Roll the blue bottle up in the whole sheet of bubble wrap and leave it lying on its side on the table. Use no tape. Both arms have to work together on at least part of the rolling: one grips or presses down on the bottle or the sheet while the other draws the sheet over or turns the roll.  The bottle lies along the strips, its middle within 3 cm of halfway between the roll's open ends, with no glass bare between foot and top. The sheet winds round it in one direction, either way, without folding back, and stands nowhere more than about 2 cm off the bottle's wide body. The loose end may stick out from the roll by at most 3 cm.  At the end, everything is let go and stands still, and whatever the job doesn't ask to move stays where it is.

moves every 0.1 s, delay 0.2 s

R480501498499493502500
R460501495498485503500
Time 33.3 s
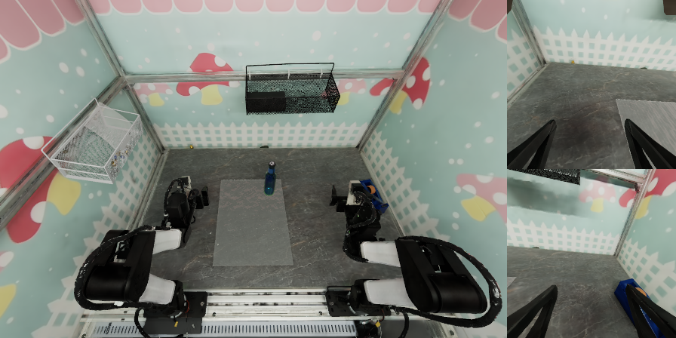C551 R596662357510506599599485491094 L438676364494528596600495507094

R442503494498479505500
R436503494498477506500
R434506496497478507500
R434509496496479507500
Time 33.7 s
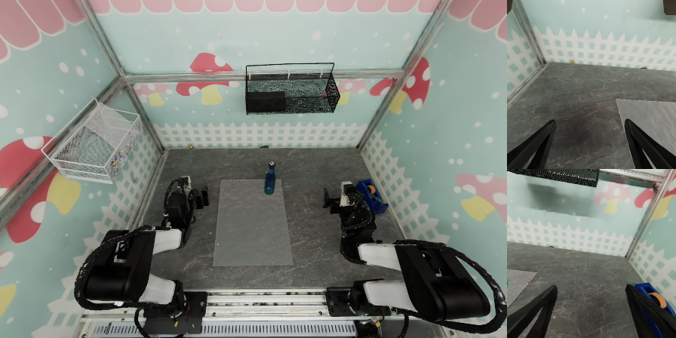C551 R585663356496507600599487505094 L438676364494528596600495507094

R433513500496480507500
R433511504498481507500
R431511509500482508500
R430510511502482508500
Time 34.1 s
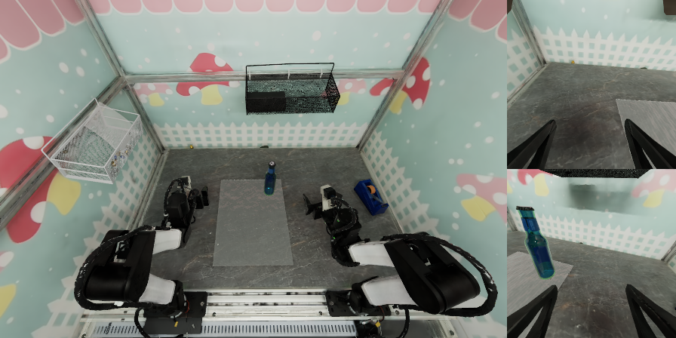C551 R563669355472514595595492529094 L438676364494528596600495507094

R428513513503483509500
R426515514503484510500
R449505510504489509500
R473494505505494507500
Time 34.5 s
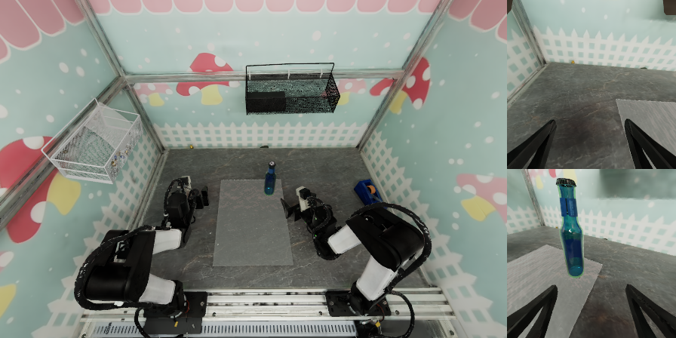C551 R540679358453517587588498548094 L438676364494528596600495507094

R493485502505498506500
R498486503504500505500
R498490502503500504500
R499492503502500503500
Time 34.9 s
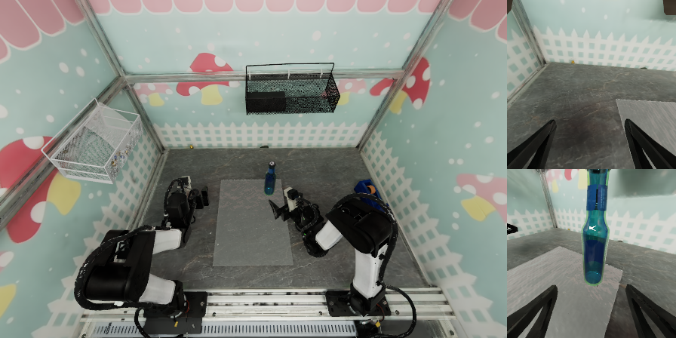C551 R530681359446514583584500555094 L438676364494528596600495507094

R499494502
R499496502
R500498501
hold
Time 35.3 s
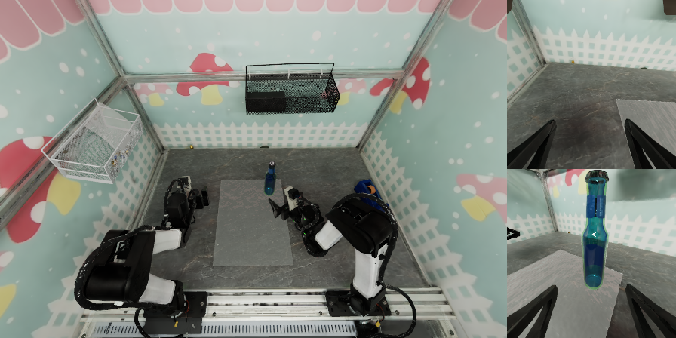C551 R530679359446511583584501555094 L438676364494528596600495507094

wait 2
R493503516
R485506531
R481511538499501499500
R483520533496501498500
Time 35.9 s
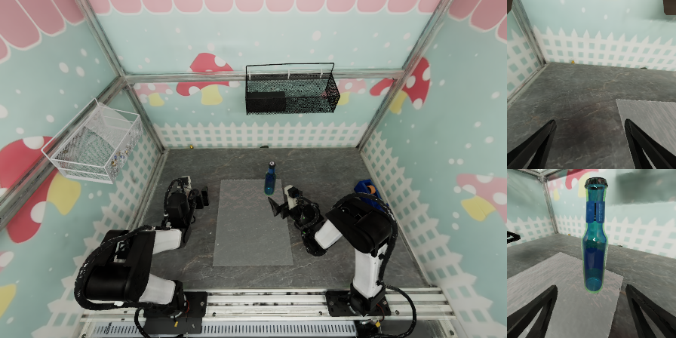C551 R528677362446508584584502554094 L438676364494528596600495507094

R487523525494501497495
R488521521494501496495
R491518516495500497492
R493518512495500497495
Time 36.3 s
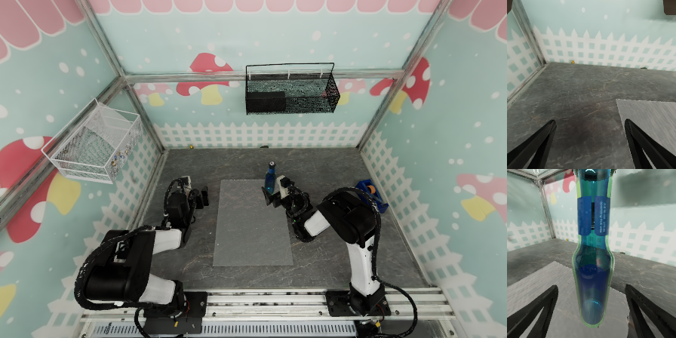C551 R522678374446505584584502554091 L438676364494528596600495507094

R497518506495500497480
R499518503495501496483
R500515501496501497491
R501514501496500497500
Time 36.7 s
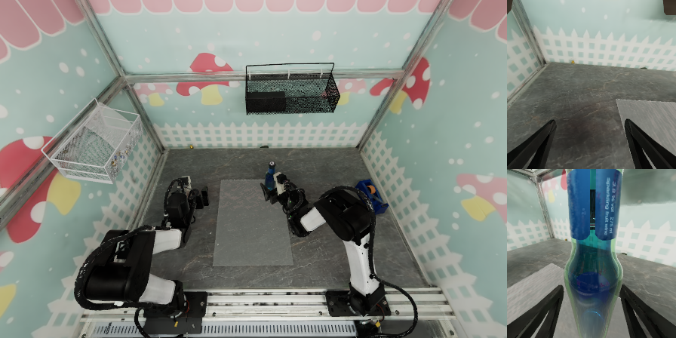C551 R520679377446506584584502554072 L438676364494528596600495507094

R500513500496500497500
R500513500496500497500
R501511500497500498482
R500508500498500499482
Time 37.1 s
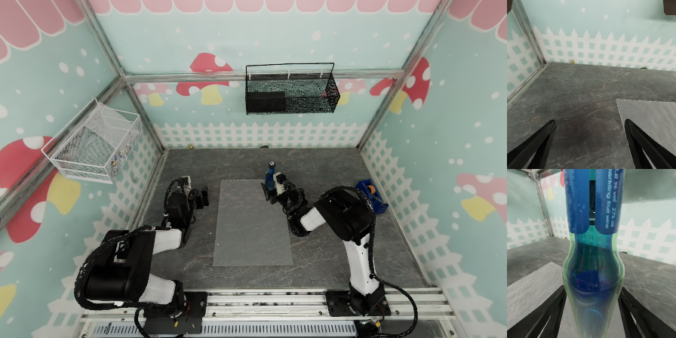C551 R520680377446508584584502554068 L438676364494528596600495507094

R500504500499500499491
hold
hold
hold
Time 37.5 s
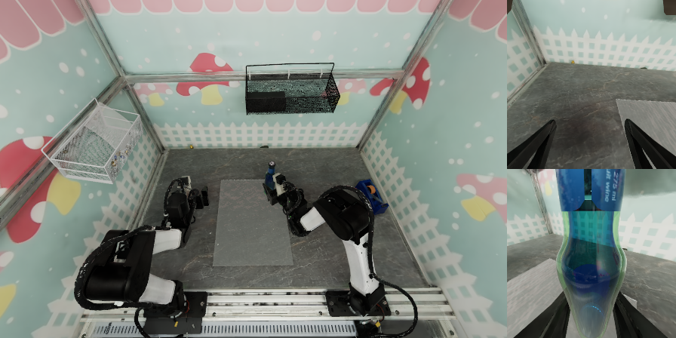C551 R520682378447510584584502554051 L438676364494528596600495507094

R500501499500500500482
R500501500500500500482
R500501499500500500483
hold
hold
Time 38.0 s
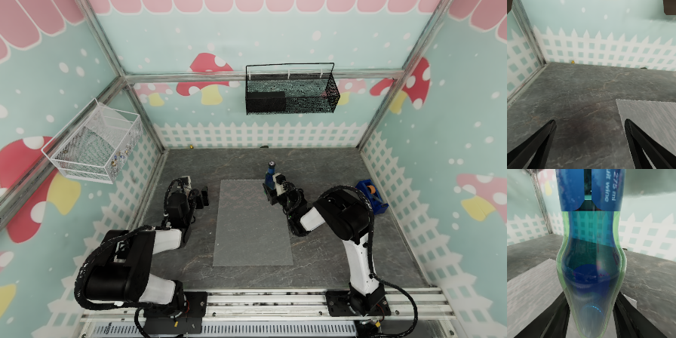C551 R520682378447510584584502554051 L438676364494528596600495507094

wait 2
R500494499
R501488498
R502472497
R502457495
R503458495
R501459497504500502490
R499459501508500505490
R498458501510500506490
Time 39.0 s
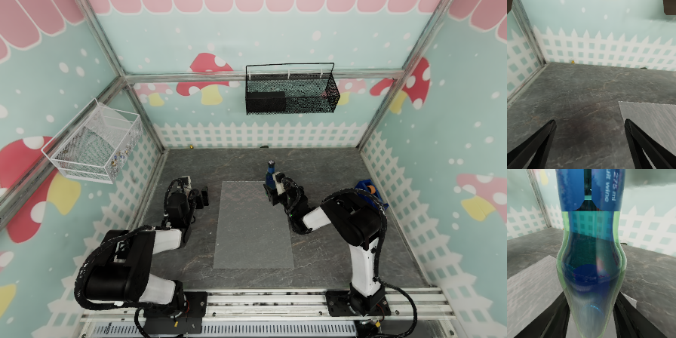C551 R521682376448520583585502553051 L438676364494528596600495507094

R498458502510500506490
R499458501510500506490
R499459502510500506490
R498460502511499506490
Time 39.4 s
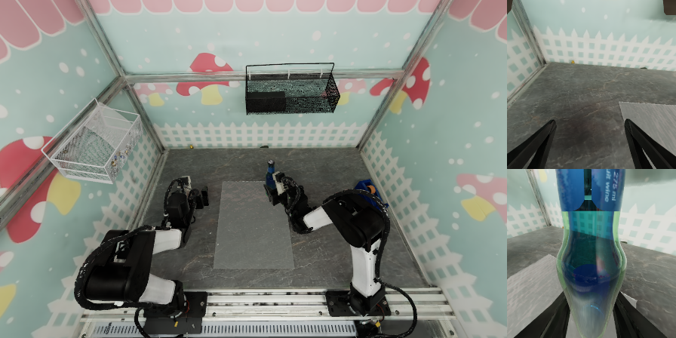C551 R521682376448522583585502553051 L438676364494528596600495507094

R497463503511499506490
R497470503510500506490
R498477503508500505490
R498483502506500503490
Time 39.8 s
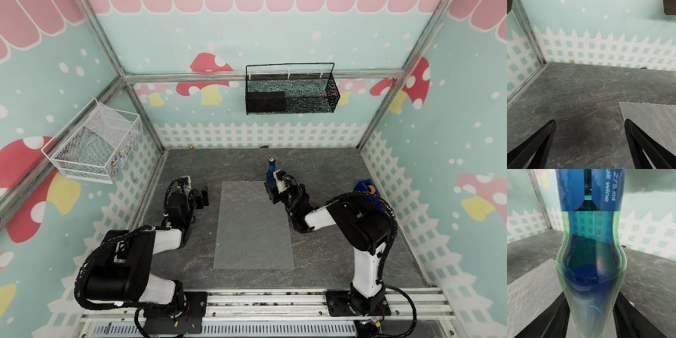C551 R521677376447518583585502553051 L438676364494528596600495507094

R499488502504500502490
R499492502503500501490
R499494502
R499496501
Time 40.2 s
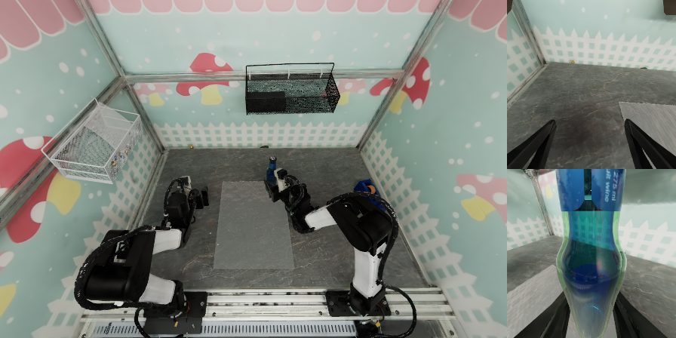C551 R521673376447513584585502553051 L438676364494528596600495507094

R499498501
R500498501
R500499501
R499499501
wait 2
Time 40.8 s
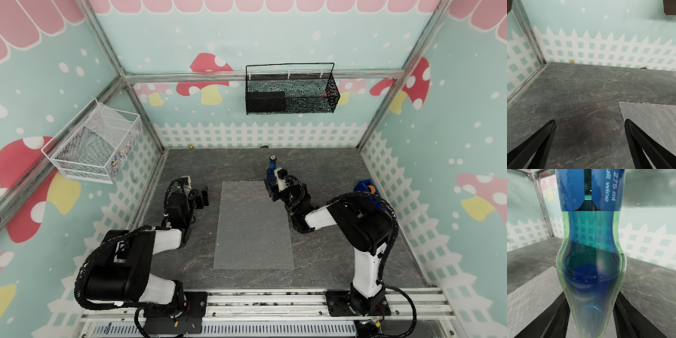C551 R521672376447512584584502553051 L438676364494528596600495507094

R498498494496496493490 L500497497497506503500
R495495487492492486490 L499494495494512507500
R493494481488488480490 L500489491492518509494
R491498478486486476490 L502484491492522511494
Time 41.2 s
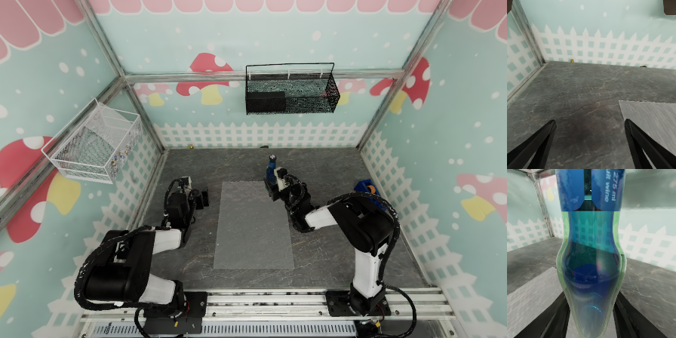C551 R521671376446513583584500554050 L438677363496530595600497505094

R491512477482486473490 L507486488491525511493
R492528474479486470490 L510492484489526511500
R493540470476486468490 L510497479488527511495
R493543466475485468490 L511498477488527511500
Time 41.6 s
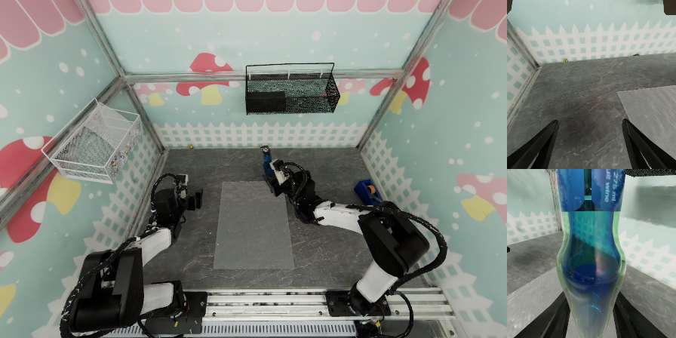C551 R518658373441524577577488563050 L436673360508538592599506489086

R494539465476485469490 L511497474489527511495
R496533464477486470490 L511497472489528511500
R498528464478486471490 L511497470489528510494
R499527463479486472490 L510497469489528510500
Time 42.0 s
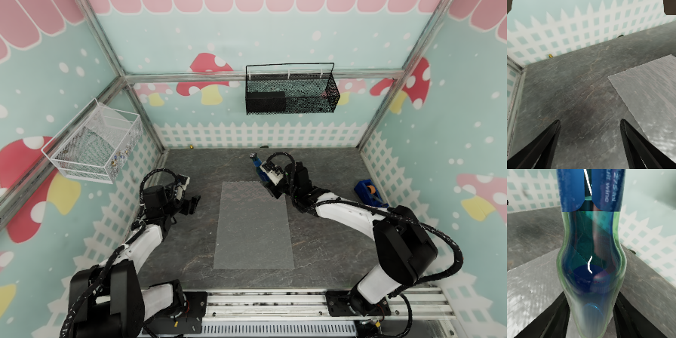C551 R515661367442551564564480574050 L436673354523550583593513466080

R500532462478486471490 L513498465489528509500
R502540461477487470490 L514499462488528509500
R503552461475487467490 L517501458488528509500
R506562460474488465490 L519502455488529509500
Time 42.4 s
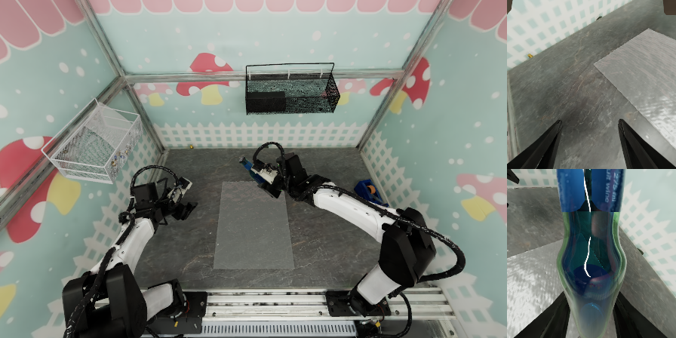C551 R511656361446566552549475583050 L436672347536562570581517444075

R509568459473488464490 L523505451487529508494
R512568457473488464490 L525505448487530508494
R514567457474488464490 L528505444487530508495
R515566456474488463490 L530505442487531508500
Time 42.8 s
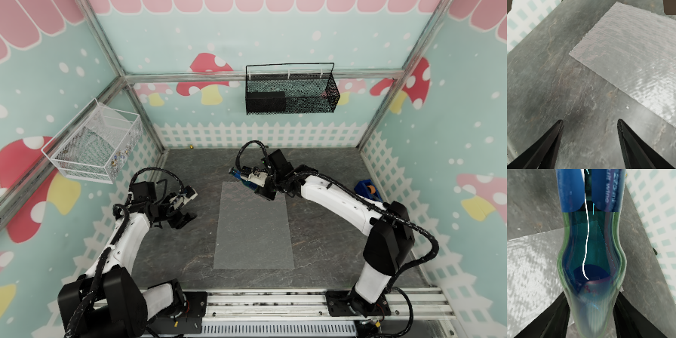C551 R507661356458582537533475591050 L439674336544574551562517423071

R516567455474487463490 L531506439488531509500
R519568453473487462490 L530507438487531510500
R523570451473487460490 L529509435486530510495
R526569449473487459490 L528514430484530510495
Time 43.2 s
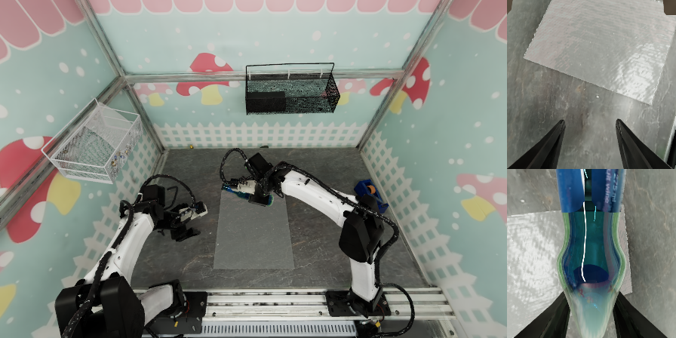C551 R503671351474594524516480597050 L448676321549582528534511407068

R531556454476491465490 L517512445487520507500
R536542459479495471490 L507507464490510505500
R540529465482498476490 L499501481494503502500
R537522470484499480490 L499500487496501501500
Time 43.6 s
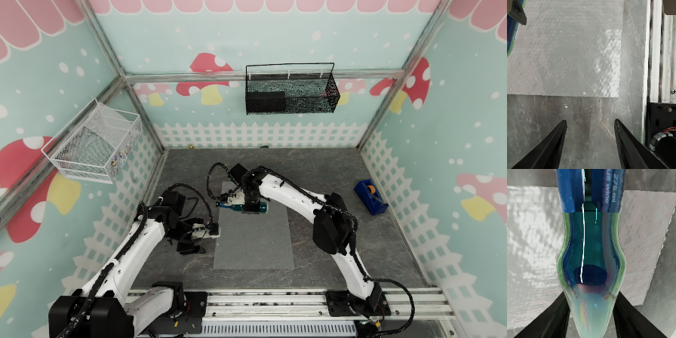C551 R498683345491599512501488599050 L457679306546588506505504400064

R535522472485500481490 L499499488496501500500
R535524472485500481490 L500499488496501500500
R534523472485500482490 L500499489496501500500
R531520474486500484490 L501499492
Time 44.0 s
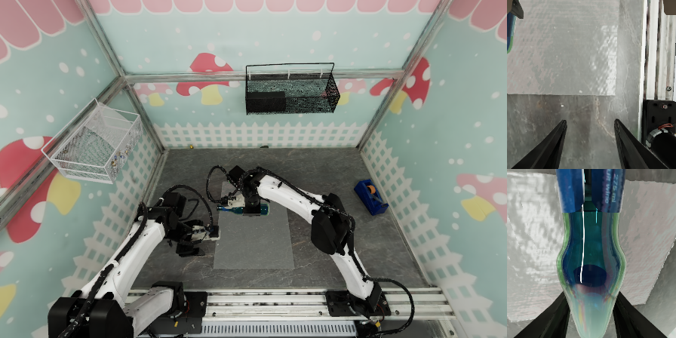C551 R500684344495599510499490599050 L456679305545589504504503400064

R527512477488500487490 L500500496
R523504479491500489490
R520501482492500491490
R517500485494500493490
